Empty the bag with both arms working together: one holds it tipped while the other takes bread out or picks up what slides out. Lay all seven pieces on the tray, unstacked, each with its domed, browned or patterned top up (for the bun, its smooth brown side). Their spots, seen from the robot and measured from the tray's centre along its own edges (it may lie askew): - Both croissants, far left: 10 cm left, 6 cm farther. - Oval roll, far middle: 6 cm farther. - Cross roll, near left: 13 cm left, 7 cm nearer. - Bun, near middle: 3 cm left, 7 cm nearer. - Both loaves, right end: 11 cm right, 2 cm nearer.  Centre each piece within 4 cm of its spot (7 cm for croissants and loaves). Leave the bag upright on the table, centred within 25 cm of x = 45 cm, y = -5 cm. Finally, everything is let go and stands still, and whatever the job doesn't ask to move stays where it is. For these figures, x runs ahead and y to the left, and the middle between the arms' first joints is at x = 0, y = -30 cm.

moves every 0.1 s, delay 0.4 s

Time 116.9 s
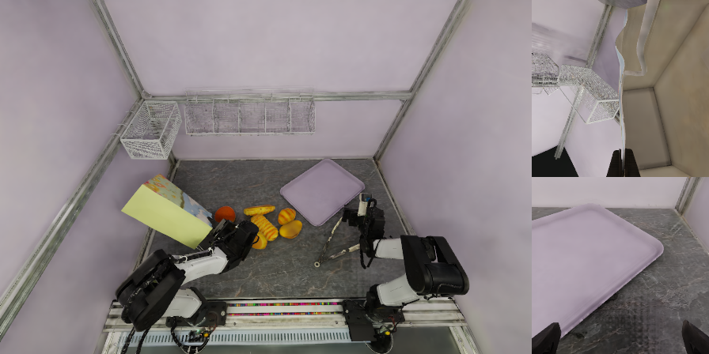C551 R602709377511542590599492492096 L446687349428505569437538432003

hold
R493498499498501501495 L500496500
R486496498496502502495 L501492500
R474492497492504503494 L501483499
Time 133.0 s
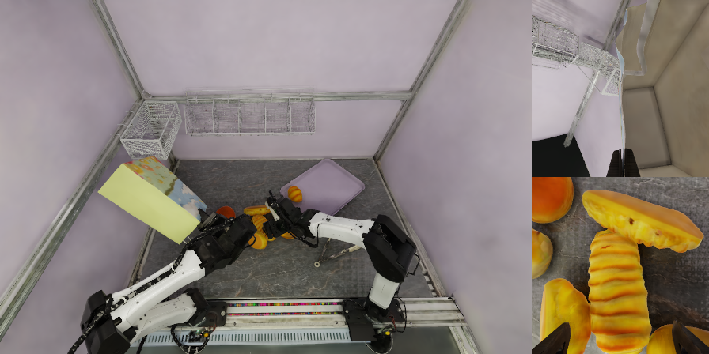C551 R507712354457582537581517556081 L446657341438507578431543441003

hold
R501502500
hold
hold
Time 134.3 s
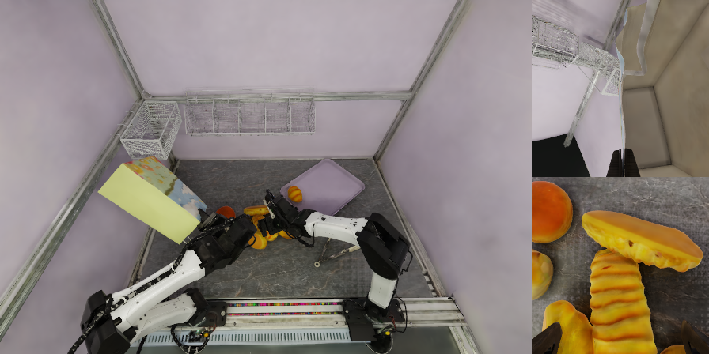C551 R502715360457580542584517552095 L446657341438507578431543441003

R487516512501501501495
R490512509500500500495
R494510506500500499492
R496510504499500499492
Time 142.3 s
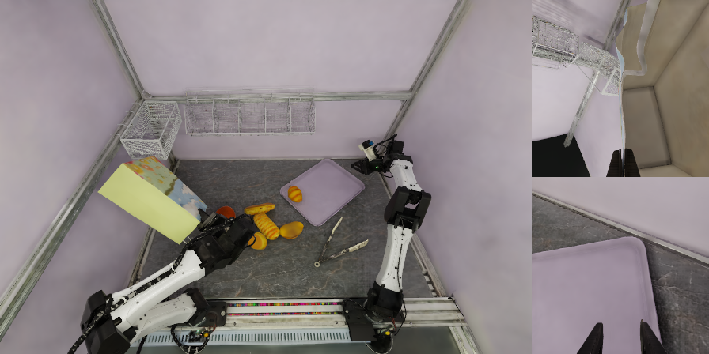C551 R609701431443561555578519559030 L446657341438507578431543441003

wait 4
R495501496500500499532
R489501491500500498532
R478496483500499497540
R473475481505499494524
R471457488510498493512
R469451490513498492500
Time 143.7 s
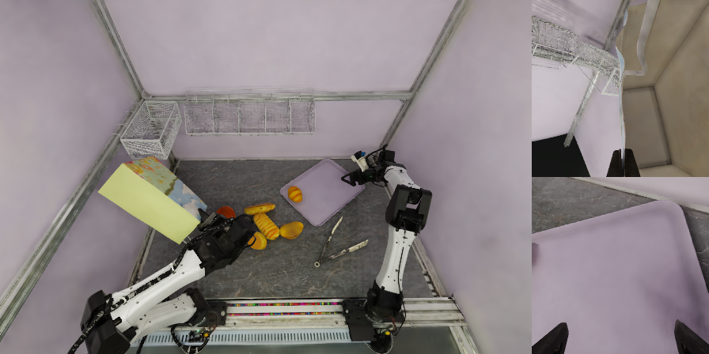C551 R598707420441565548576524560084 L446657341438507578431543441003

R469475482507500493500
R469474483507500493500
R469475482507500493500
R470477483507501494500
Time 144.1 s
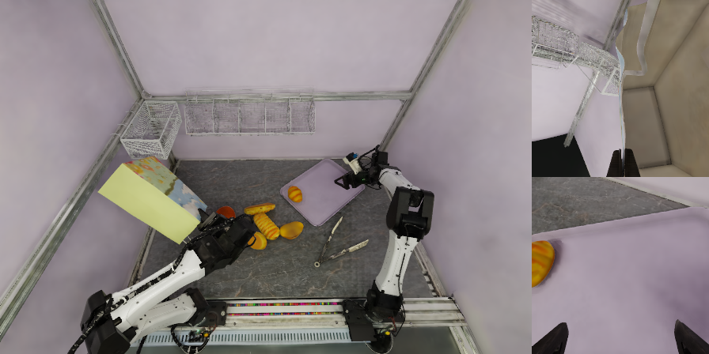C551 R587706411442568546575521563084 L446657341438507578431543441003

R470479482507501494500
R470480482507501494500
R471480483507501494500
R470481483507501495500
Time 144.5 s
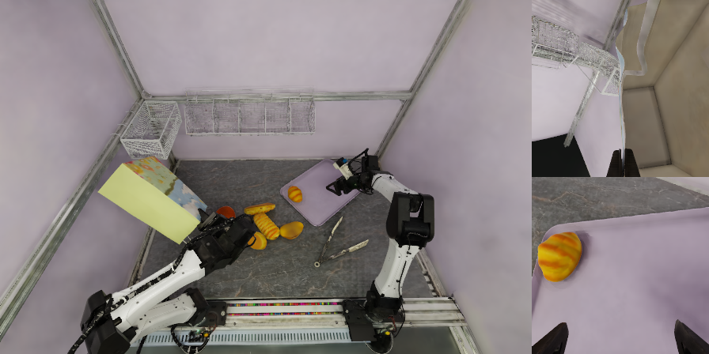C551 R576705402444570543573517566084 L446657341438507578431543441003

R470482483507502495500
R471483483506502495500
R470483483507502495500
R470483484507502495500
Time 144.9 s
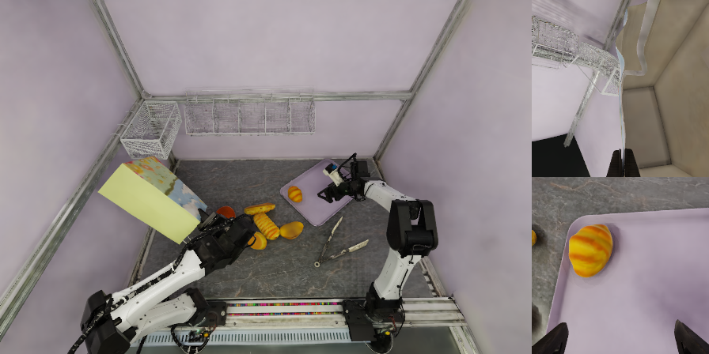C551 R563705391445573540570514570084 L446657341438507578431543441003

R471485483507503496500
R470486484507503496500
R471486484507503496500
R470486485507503497500
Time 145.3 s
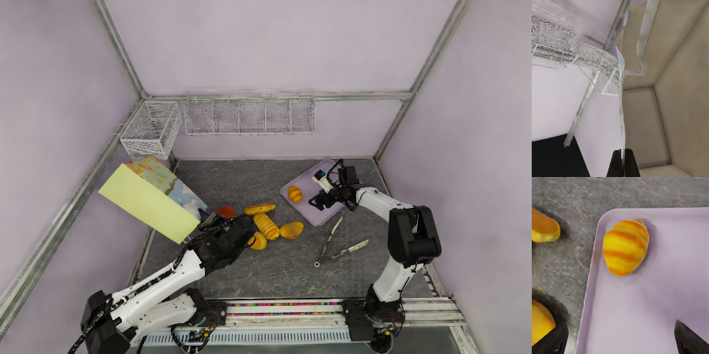C551 R553706383447576538568511572084 L446657341438507578431543441003

R470486485507503497500
R470487484507503497500
R471487485507504498500
R470488485507504498500
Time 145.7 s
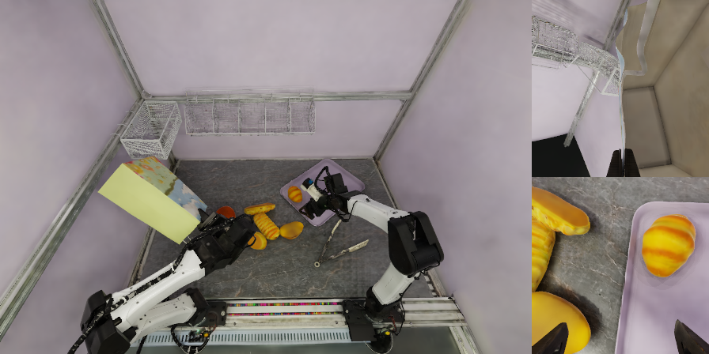C551 R541708373450579535566508575084 L446657341438507578431543441003

R470488486507504499500
R470488487507504499500
R481486496507505500500
R484486498507505501500
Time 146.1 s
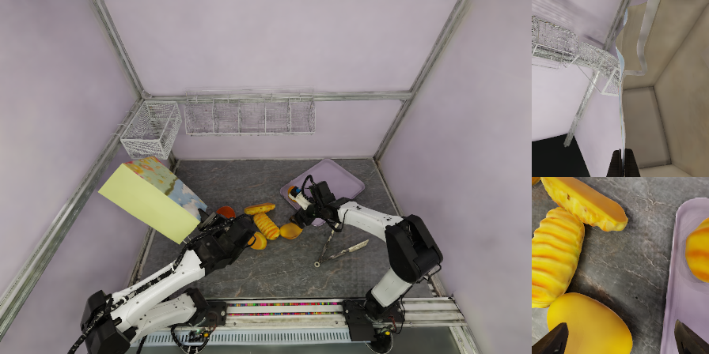C551 R532710365452581533563506577084 L446657341438507578431543441003

R485487499507505501500
R483488498507505501500
R482490497506503501500
R486490500506504501500
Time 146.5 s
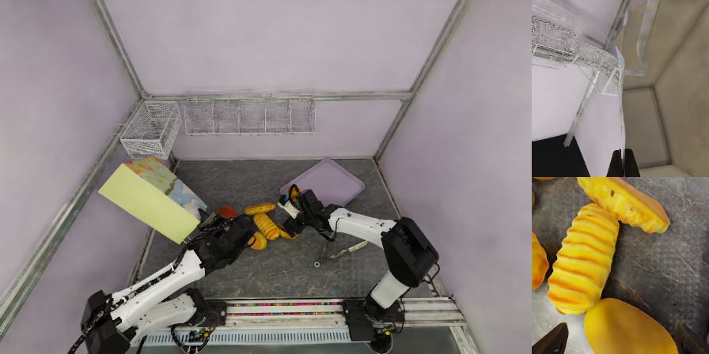C551 R523711358454583533562503578084 L446657341438507578431543441003

R490490504505505501500
R490491504505504501500
R489491504505504502500
R489491504505503502500
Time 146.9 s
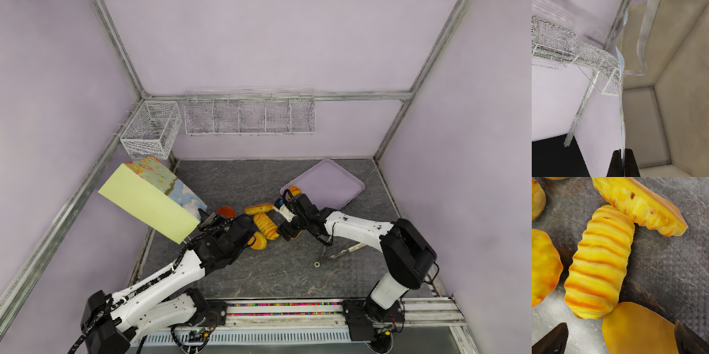C551 R519711354455583533561502579084 L446657341438507578431543441003

R488490505505503502500
R489490506506503502500
R491489507506504502500
R492486509506504503500
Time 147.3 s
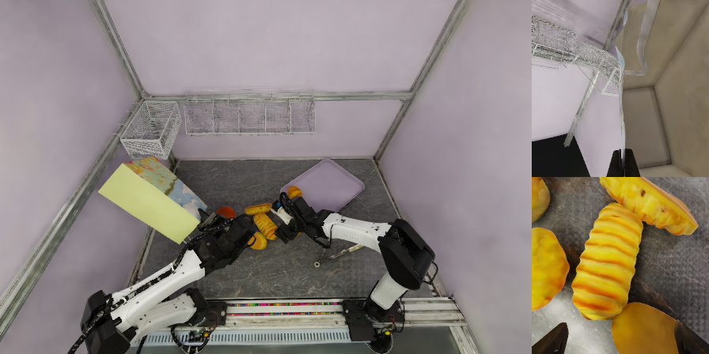C551 R518712352456583533562501579084 L446657341438507578431543441003

R493486511506504503500
R494486511506504503500
R493486511506504503500
R493486511506503503500
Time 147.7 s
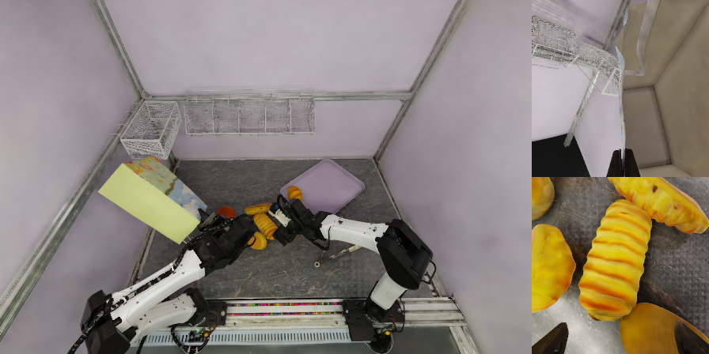C551 R516713351457584533561501579084 L446657341438507578431543441003

R493486510505503503500
R494487508504502503500
R496490506503501503500
R498495502
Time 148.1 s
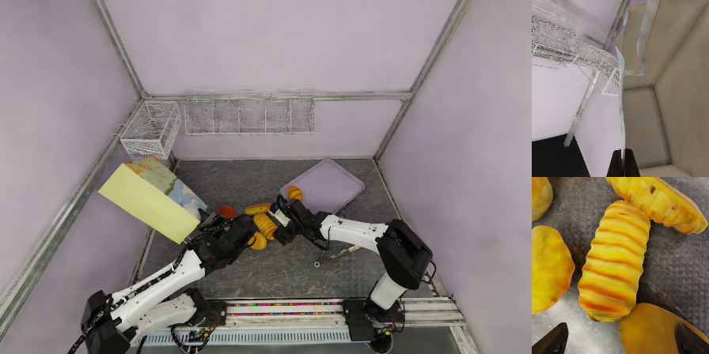C551 R516712351457584535563500578084 L446657341438507578431543441003

R500497500
R500498499
hold
hold
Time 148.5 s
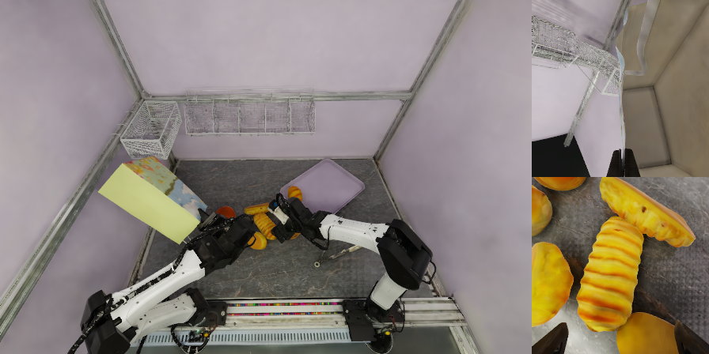C551 R515710354456581538564498577084 L446657341438507578431543441003

hold
hold
hold
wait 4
R501502499
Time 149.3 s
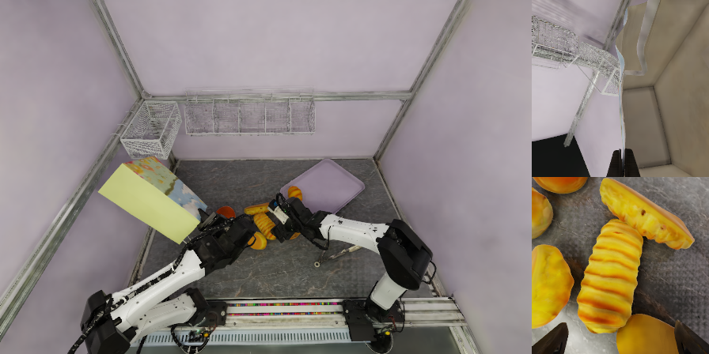C551 R515709354456581539564498577084 L446657341438507578431543441003

R501502499
R501502499
R501502499
R496507502
R491511505500501499500
R482521511499502499500
R474531517499504499500
R475530519499504499500
R475529521501504501500
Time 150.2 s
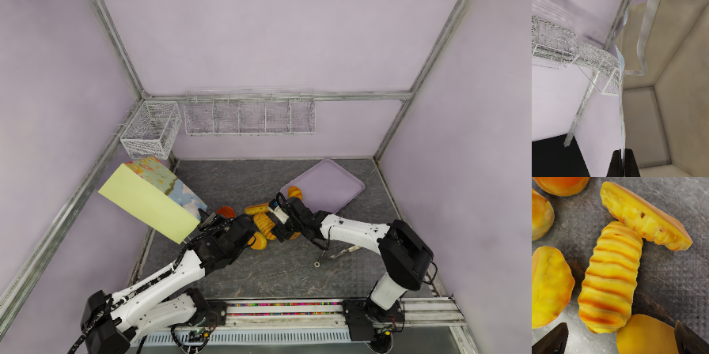C551 R514709354455580539564498577084 L446657341438507578431543441003

R476527522502503502500
R478526522502503502500
R482526518
R487517514
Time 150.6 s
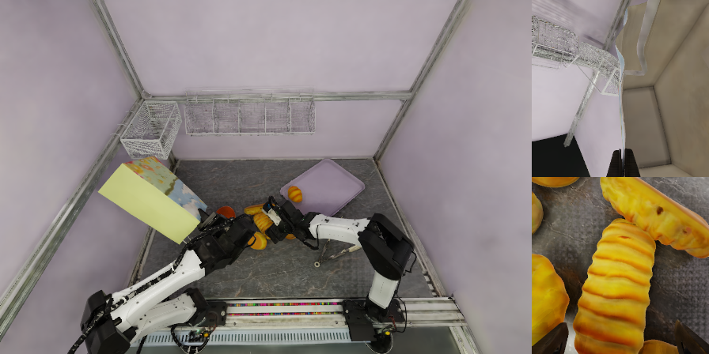C551 R508719356458583538565499576084 L446657341438507578431543441003

R489511511
R492506509501501501495
R493504508501501501495
R494505507501501500492
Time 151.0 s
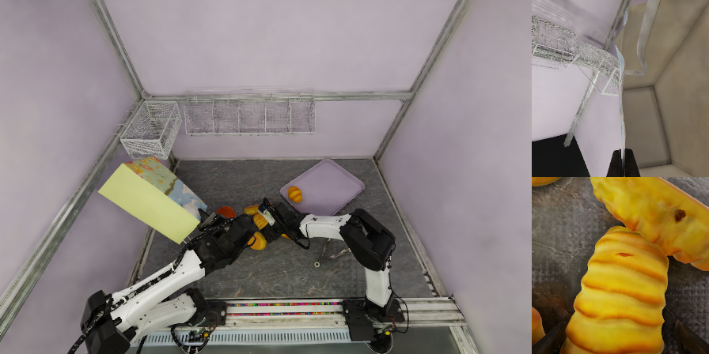C551 R504727360458582539566499575084 L446657341438507578431543441003

R495506506500501500492
R495506506500501500492
R496507506500501500492
R497506504500501499492
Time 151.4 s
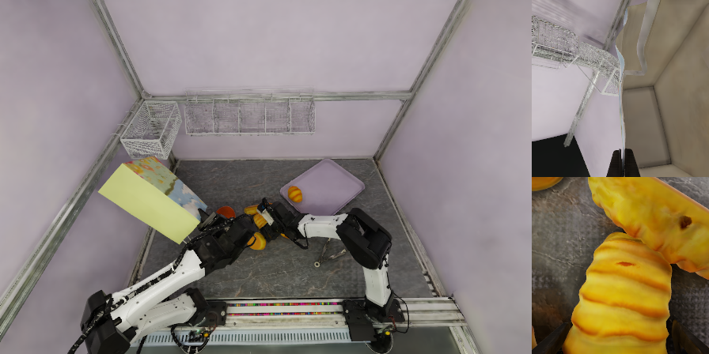C551 R503727361457581540566499575078 L446657341438507578431543441003

R500505502500500499492
R501503501500500499492
R501503500500500499492
R502503499499500499492
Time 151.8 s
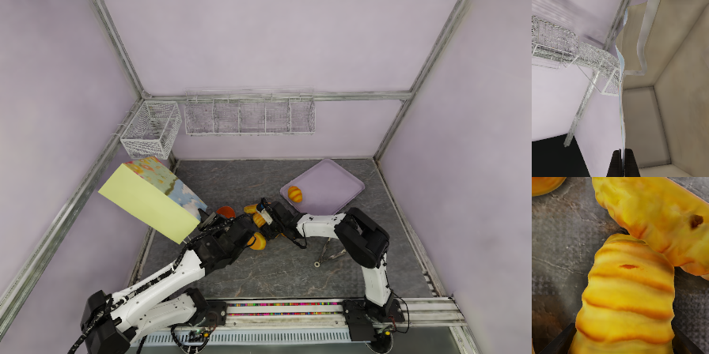C551 R502727363457581540567499574066 L446657341438507578431543441003

R502502499500500499495
R502502499499500499495
R502502499499500499506
R502502499
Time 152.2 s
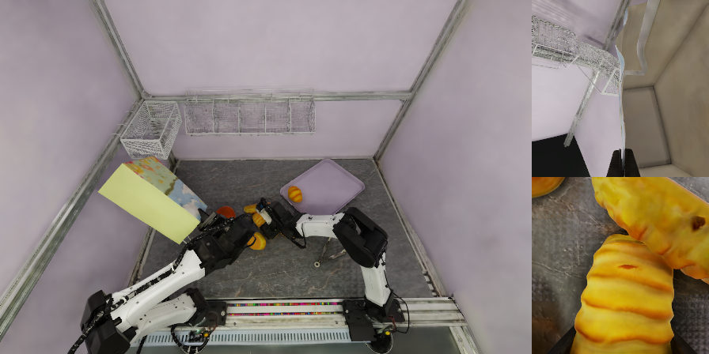C551 R501728363457581540567499574061 L446657341438507578431543441003

R502502499
R502502499
R502501498
R502501498
R505495493
R508489489500501499500
R511470486500503499500
R513452483499505499500
R514433485500506501500
R512421490501508503500
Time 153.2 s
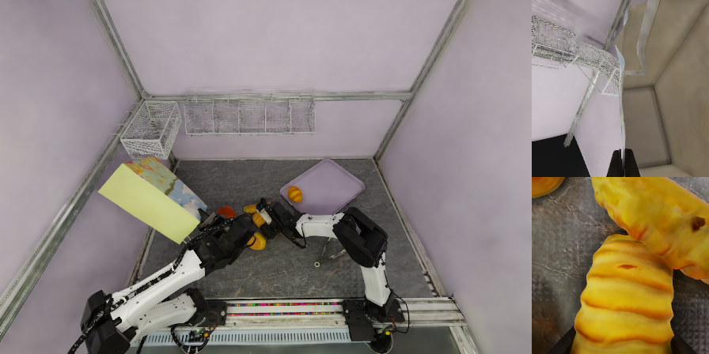C551 R501728363457581541567498574061 L446657341438507578431543441003

R519426502502507503500
R528436511502507503500
R539457516501505502500
R544471521500503501500
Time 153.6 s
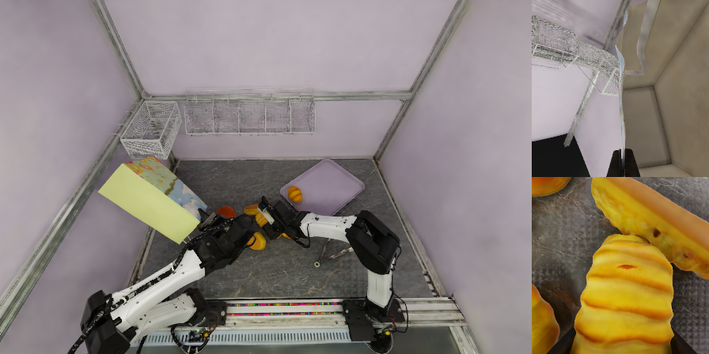C551 R506715358462583541570498571061 L446657341438507578431543441003

R541476522
R524478512502497503500
R520477511503496504500
R523476513504496504500
